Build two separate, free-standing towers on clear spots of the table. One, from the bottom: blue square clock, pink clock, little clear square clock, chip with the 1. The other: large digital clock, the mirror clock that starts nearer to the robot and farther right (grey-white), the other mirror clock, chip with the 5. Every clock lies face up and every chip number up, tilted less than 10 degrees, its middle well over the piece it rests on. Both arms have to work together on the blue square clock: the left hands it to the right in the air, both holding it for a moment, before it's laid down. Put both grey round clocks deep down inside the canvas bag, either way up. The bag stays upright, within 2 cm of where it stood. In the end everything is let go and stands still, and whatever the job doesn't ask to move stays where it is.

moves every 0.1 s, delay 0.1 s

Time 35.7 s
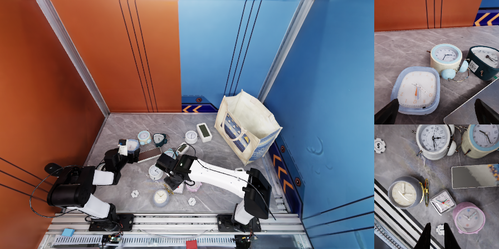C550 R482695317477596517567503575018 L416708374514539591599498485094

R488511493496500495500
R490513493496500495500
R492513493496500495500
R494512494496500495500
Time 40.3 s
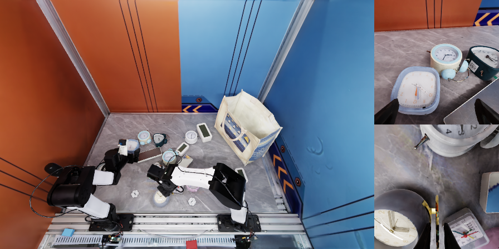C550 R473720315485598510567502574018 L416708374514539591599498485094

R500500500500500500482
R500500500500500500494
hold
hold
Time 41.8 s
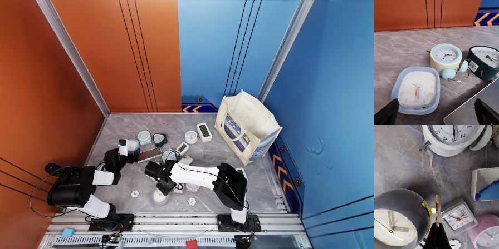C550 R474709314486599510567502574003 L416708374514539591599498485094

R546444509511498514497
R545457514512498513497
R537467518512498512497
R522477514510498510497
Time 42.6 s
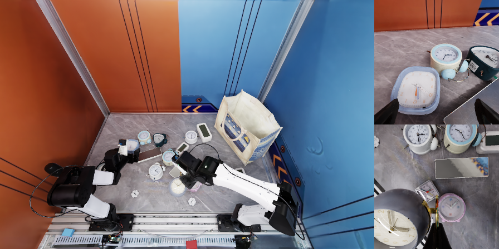C550 R499689319468591526565502576003 L416708374514539591599498485094

R516469512511495514497
R518471512511495514497
R525468513511495515497
R517469510511495514497
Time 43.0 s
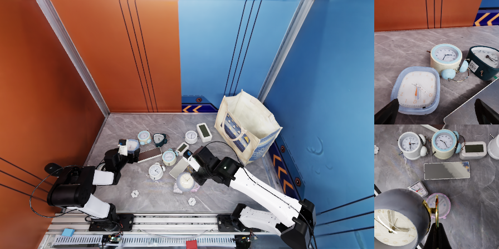C550 R509683324460585533565501576003 L416708374514539591599498485094

R515468508511493514497
R517471508510492514497
R520471509510492514497
R522468508512492514497
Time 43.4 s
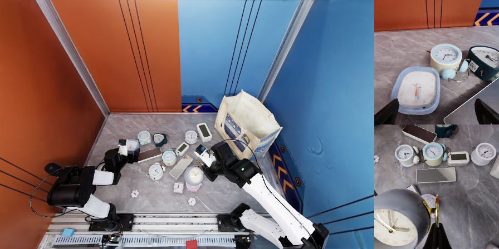C550 R518677328452578540566502575003 L416708374514539591599498485094

R521467505512490514497
R514471502510489512497
R513469502509489511497
R514464503510488511497
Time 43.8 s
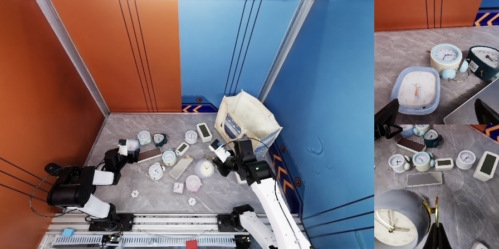C550 R530672332446571546567503574003 L416708374514539591599498485094

R512462504510490511497
R515461505511491510497
R515462503510491510497
R520460505509492511497
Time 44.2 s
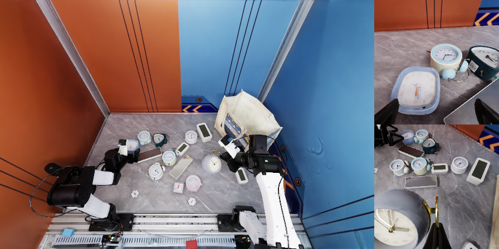C550 R539666336441565548566504575003 L416708374514539591599498485094

R510466501509492509497
R515463504508494508497
R524457508507497508497
R538448520506504506497
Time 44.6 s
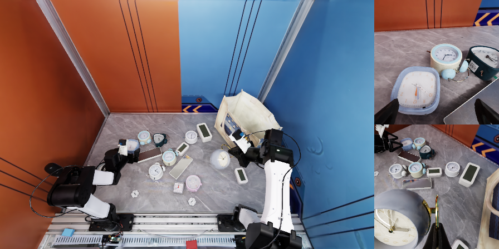C550 R548659340439561550565504575003 L416708374514539591599498485094

R540448524506507503497
R530455518507505504497
R525460514509503506497
R523466513509501508497
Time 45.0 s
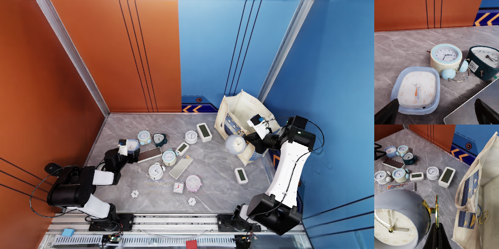C550 R565647350445559559573500569003 L416708374514539591599498485094

R512472509508499508497
R512472512509500505497
R514471513510502503497
R523467518511505501497
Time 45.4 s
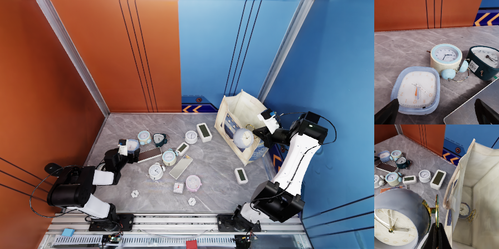C550 R574642355446556563575498566003 L416708374514539591599498485094

R518472515509504502497
R520473517511503504497
R522473518513502506497
R528470522516502507497
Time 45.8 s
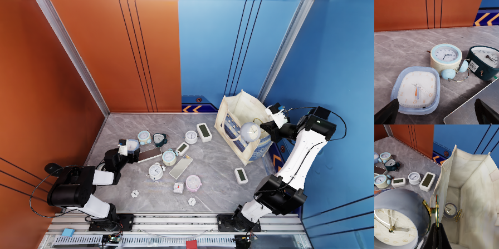C550 R583638360451554569578492562003 L416708374514539591599498485094

R520473517514500507497
R519473518517500509497
R520471519520500511497
R517472517519500510497
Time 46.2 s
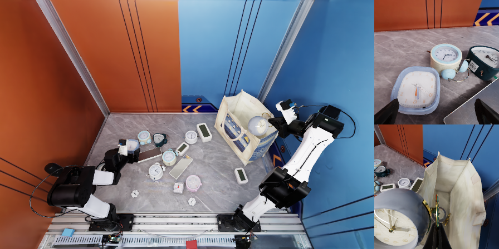C550 R593635367453545576581489558003 L416708374514539591599498485094

R516479518517501510497
R513485520516502509497
R512490522509504503497
R511487521503505495497
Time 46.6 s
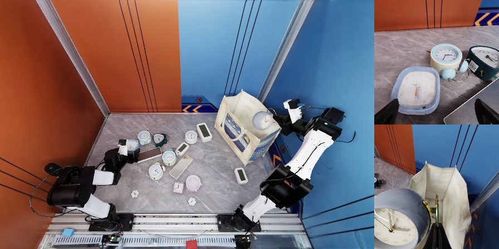C550 R600637373453534582585491552003 L416708374514539591599498485094

R507487522498505486497
R505501525491506483497
R501514523486508483497
R501519520485509482497
